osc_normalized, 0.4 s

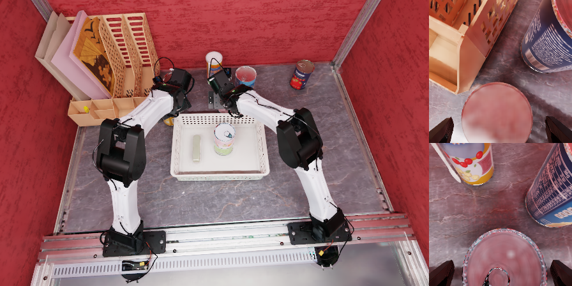R 519 -35 65, 63 -3 -78, -4 -100 1, 91. L 473 192 79, 44 26 -86, 50 -87 -2, 90. Camera -81 43 853, 46 -2 -89, -6 -100 -1

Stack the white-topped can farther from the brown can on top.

[0.009, 0.001, -0.062, 0.000, 0.000, 0.000, -0.98, 0.028, 0.016, -0.053, 0.000, 0.000, 0.000, -0.97]
